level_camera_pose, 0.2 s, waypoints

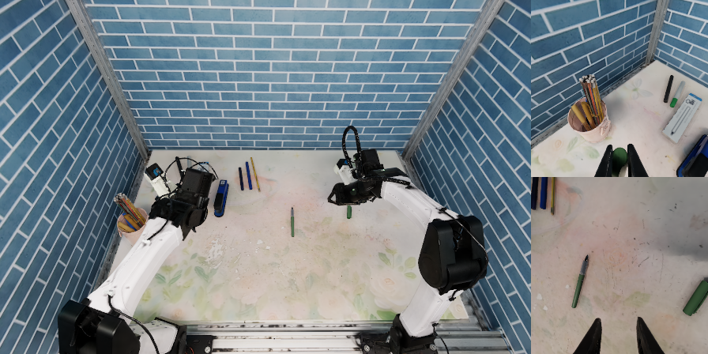R 245 761 540, -39 86 34, 91 31 26, 29. L -278 628 447, -67 46 58, 65 1 76, 12. Camera 888, 1 77 64, 100 -1 0
R561690385461586534591531526029 L431657362433546558565501576012

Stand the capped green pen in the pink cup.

R573703381483597515598517498030 L430656361431545557564500577000
